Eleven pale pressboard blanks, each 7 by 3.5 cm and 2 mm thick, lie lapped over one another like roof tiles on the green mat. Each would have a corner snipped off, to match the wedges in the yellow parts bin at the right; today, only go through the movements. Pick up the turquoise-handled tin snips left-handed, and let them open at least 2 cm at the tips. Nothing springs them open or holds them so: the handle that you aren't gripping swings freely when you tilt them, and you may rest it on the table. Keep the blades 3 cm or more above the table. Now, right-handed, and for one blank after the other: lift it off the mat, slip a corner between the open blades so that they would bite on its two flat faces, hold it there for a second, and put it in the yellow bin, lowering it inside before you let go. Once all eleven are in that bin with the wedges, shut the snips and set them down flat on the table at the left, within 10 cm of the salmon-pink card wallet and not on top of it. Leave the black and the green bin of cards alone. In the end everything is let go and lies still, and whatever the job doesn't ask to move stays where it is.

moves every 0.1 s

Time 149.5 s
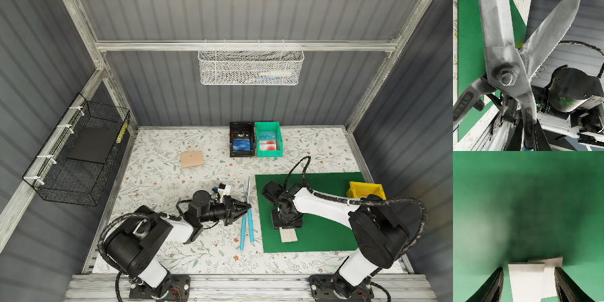C552 R552723330512599500599488502053 L516696334597516520513403518013

hold
R500501500501500501473
R500501500501500501473
R502501499500500500484
R503500499500500500492
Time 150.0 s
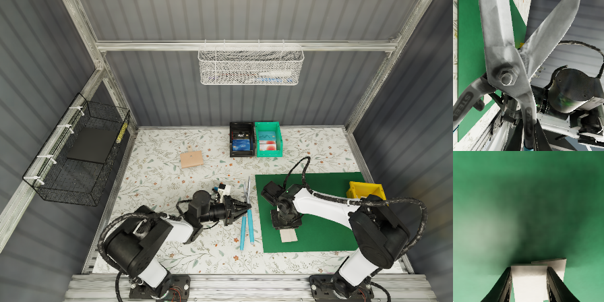C552 R551724330511599501599489502035 L516696334597516520513403518013

R503500499500500500492
R503500499499500499492
R503488499499504500490
R502476499499507502490
R499459506500516505490
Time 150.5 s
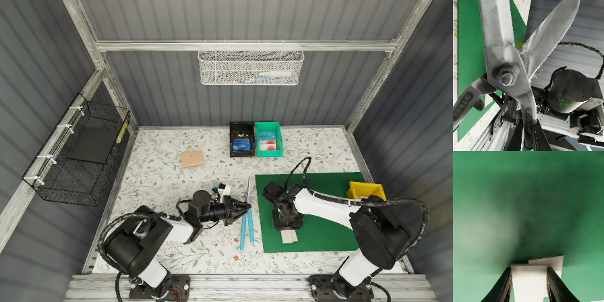C552 R552722328512599499599488499035 L516696334597516520513403518013

R493443516502524509490
R486446532503530512490
R485459536502532513490
R485475538500532513490
R484486539498532512490
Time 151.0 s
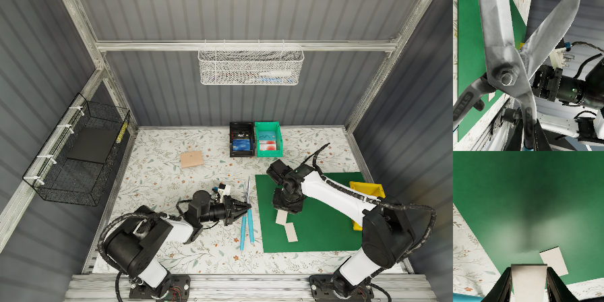C552 R550708341501600503593500464035 L516696334597516520513403518013

R481488542498532513490
R479486545500533514490
R479483547501533514490
R479483549502533514490
R478484546502530514490
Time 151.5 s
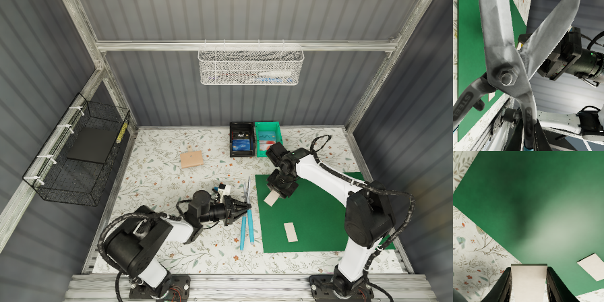C552 R545706357491599505571510431035 L516696334597516520513403518013

R478486542502528513490
R472485532501521511490
R466484525501516509490
R465485516501509507490
R466487507500505505490
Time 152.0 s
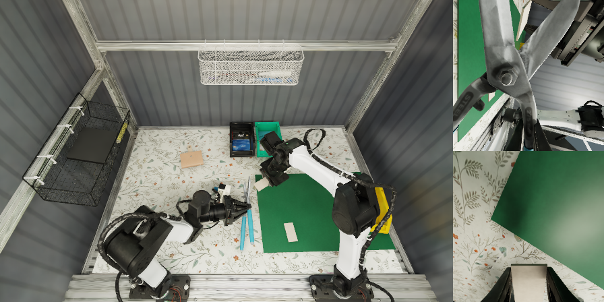C552 R537704367485598511553517417035 L516696334597516520513403518013

R471490501499502503490
R477491501499502503490
R483492502
R487492503
R489492503
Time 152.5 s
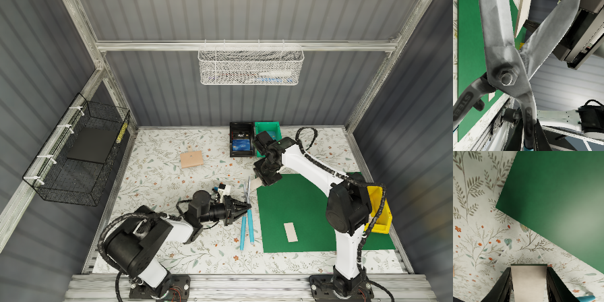C552 R531703366484598510551517415035 L516696334597516520513403518013

R490493503
R491493503
R491493503
R491493503
R491493503
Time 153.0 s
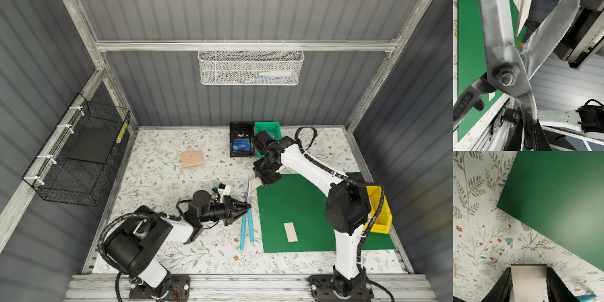C552 R531702366484598510550517415035 L516696334597516520513403518013

R493494503
R495497501
R498499500
hold
hold
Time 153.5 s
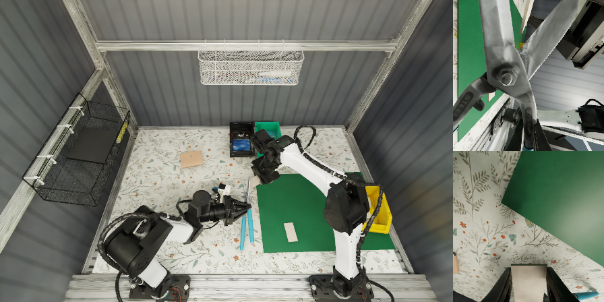C552 R529701367482598510550518415035 L516696334597516520513403518013

hold
hold
hold
hold
hold
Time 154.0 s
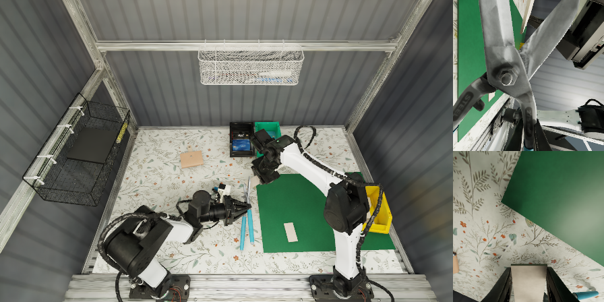C552 R529701367482598510550518415035 L516696334597516520513403518013

hold
hold
hold
R513503500501498499490
R525505499501497499490
R550505495501492497490
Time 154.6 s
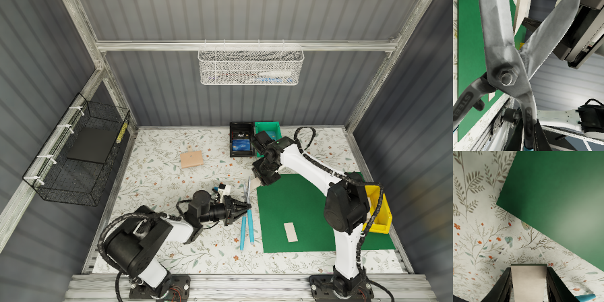C552 R532705366484598507552515416035 L516696334597516520513403518013

R569497492503488496490
R579484491506483497490
R578478490508478496490
R576481487507474495490
R576486483505472494490
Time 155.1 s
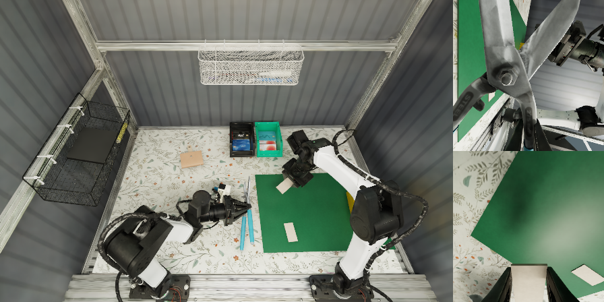C552 R563702364487599508565514425035 L516696334597516520513403518013

R578490479503472492490
R578490477503472492490
R577490477503471492490
R577490476503470491490
R577490476502470490490
